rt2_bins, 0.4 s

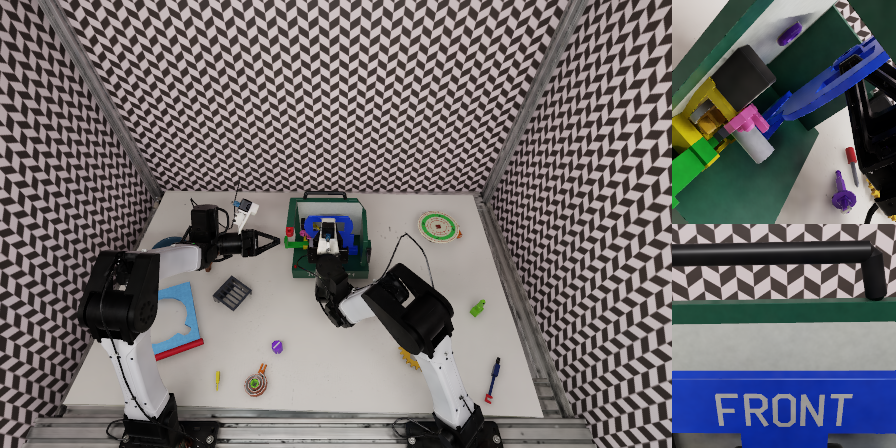R 459 -32 164, 100 0 5, 0 -100 -1, 28. L 439 113 135, 25 -94 -24, -63 -35 70, 20. Camera -109 -52 870, 64 0 -77, 0 -100 0

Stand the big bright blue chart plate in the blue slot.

0 128 128 128 128 128 128 255 128 128 128 128 128 128 202
